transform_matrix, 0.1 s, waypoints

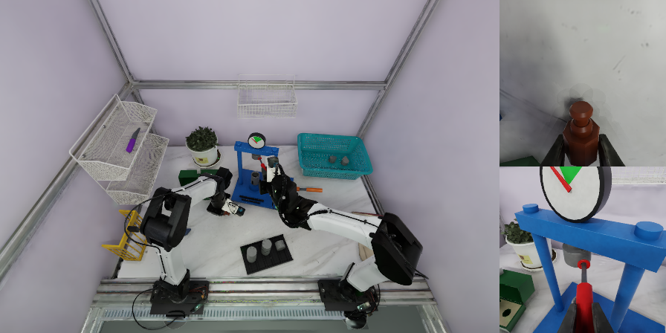R 374 -10 243, 94 28 -20, 29 -96 -1, 14. L 315 178 22, 5 -4 -100, -92 38 -6, 28. Camera -117 57 869, 63 -1 -77, -1 -100 0
right matrix: 0.193 0.286 0.939 0.374 0.045 -0.958 0.283 -0.010 0.980 -0.013 -0.198 0.243; gripper: 0.014
left matrix: -0.382 -0.923 0.050 0.315 -0.924 0.381 -0.035 0.178 0.014 -0.060 -0.998 0.022; gripper: 0.028

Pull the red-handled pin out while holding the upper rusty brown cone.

right matrix: 0.193 0.288 0.938 0.374 0.045 -0.958 0.284 -0.010 0.980 -0.012 -0.198 0.243; gripper: 0.000
left matrix: -0.381 -0.925 0.002 0.304 -0.925 0.380 -0.011 0.182 0.010 -0.006 -1.000 0.022; gripper: 0.017
